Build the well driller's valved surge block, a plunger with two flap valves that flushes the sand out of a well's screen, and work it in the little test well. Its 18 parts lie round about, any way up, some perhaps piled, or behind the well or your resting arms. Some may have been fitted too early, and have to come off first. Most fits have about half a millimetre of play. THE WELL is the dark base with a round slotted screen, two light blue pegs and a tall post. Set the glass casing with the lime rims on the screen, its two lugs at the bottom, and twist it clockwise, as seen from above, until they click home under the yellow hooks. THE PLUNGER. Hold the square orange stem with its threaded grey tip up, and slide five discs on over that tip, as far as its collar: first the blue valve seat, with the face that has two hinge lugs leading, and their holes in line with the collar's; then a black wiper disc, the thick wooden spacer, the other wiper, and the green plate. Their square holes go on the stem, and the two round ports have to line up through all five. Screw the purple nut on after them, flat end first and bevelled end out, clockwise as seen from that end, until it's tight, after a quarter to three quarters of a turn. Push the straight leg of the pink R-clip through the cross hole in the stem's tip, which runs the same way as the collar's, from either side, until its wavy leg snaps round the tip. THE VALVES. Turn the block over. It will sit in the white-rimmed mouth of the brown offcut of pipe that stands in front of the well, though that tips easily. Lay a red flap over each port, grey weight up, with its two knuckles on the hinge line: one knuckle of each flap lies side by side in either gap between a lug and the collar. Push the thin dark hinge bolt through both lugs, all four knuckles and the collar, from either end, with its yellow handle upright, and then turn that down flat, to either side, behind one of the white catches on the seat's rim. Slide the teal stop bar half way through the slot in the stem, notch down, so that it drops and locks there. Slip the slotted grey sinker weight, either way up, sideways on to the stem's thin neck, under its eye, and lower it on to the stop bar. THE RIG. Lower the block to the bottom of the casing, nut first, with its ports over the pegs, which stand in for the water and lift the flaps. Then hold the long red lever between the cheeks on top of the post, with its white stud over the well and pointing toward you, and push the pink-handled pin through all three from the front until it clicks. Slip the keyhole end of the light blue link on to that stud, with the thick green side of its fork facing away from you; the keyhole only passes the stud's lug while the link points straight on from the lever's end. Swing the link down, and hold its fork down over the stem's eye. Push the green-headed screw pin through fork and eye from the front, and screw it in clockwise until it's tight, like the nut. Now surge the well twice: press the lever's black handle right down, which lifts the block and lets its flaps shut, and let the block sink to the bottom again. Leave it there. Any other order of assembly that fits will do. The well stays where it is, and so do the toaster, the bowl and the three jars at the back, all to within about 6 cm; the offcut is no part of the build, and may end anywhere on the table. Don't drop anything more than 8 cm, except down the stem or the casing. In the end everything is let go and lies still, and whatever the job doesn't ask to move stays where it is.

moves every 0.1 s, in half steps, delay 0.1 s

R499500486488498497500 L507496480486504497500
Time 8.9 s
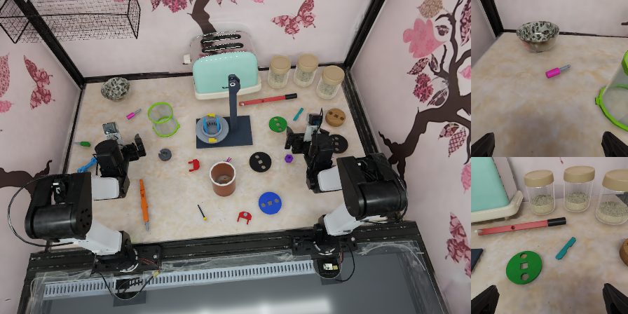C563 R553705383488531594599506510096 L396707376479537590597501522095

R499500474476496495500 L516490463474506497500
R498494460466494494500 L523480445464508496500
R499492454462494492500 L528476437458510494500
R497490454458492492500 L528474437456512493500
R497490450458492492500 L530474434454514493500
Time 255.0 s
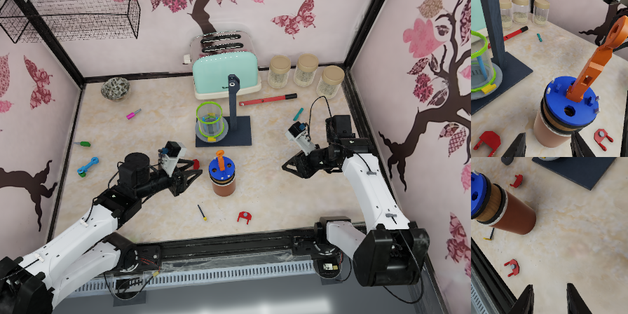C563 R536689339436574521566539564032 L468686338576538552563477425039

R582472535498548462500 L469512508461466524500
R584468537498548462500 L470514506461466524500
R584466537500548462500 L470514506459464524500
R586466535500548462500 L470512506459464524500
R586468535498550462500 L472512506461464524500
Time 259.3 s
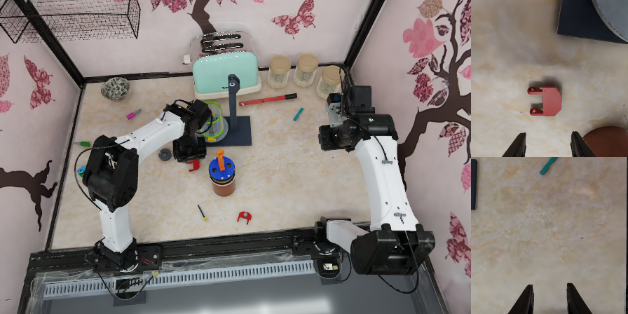C563 R564677353495591542599500513032 L459715356499600502598500517039

L504522502
L502520498500498496500
L500518496
L500512494
L500508496
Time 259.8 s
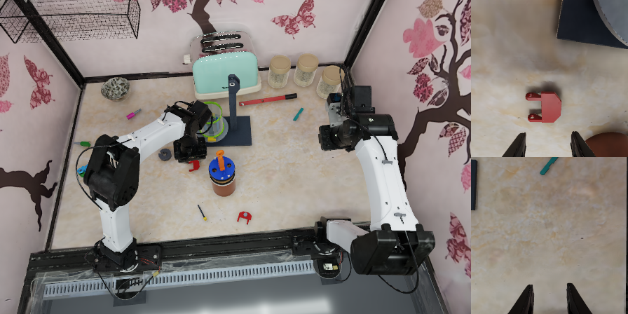C563 R564677354495591542599500513032 L459717357500600502598500518039

L502508494
L502508494
L502506494
L502502496
hold
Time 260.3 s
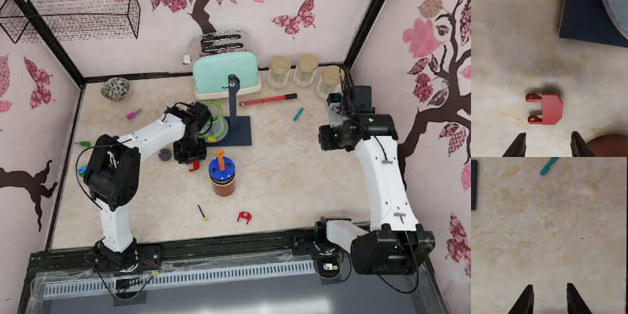C563 R564677354494591542599500513032 L459718356500600502598499519039

hold
hold
L500496500
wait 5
L502512504500500502500
L504522508
L503532510500500504500
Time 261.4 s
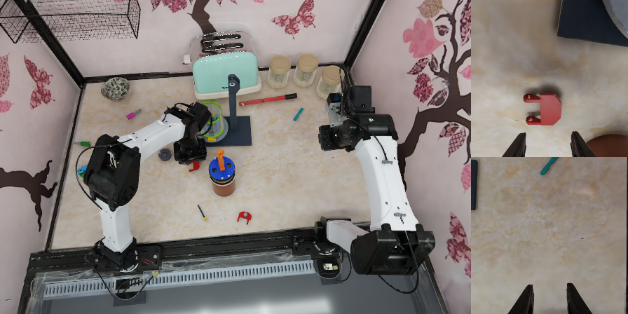C563 R564677354494591542599500513032 L459719356501600502598498519039

L502534508
L500540506498500506500
L500538504
L500538504
L498534504
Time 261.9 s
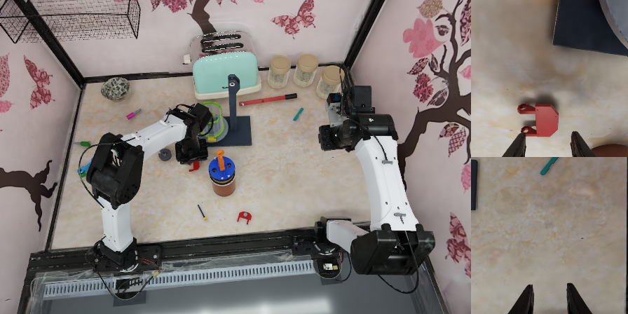C563 R564677354494591542599500513032 L460722358502600503598498519039

L498534502498500506500
L496534500498500506500
L496536498498500506500
L496532498498500506500
L496526500498500506500
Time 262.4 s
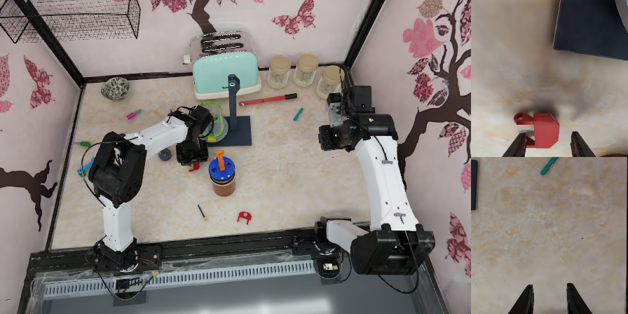C563 R564677354494591542599500513032 L460725358501600502598498519039

L498522500498500506500
L496520500498502506500
L496520500498502506500
L496520500498502506500
L498516500498502506461
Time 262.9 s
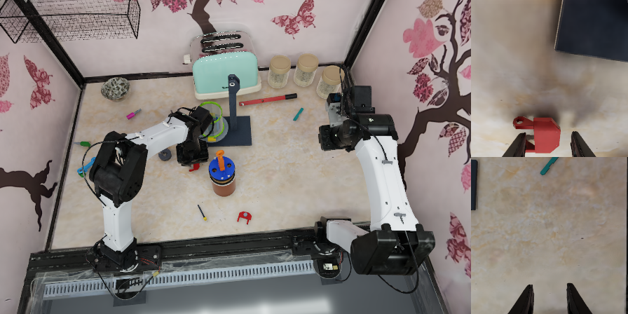C563 R564677354494591542599500513032 L460726358501600502598499520039

L500508500500502504461
L502500500500502502479
L500500502502500502479
L498500502500500502479
hold
hold
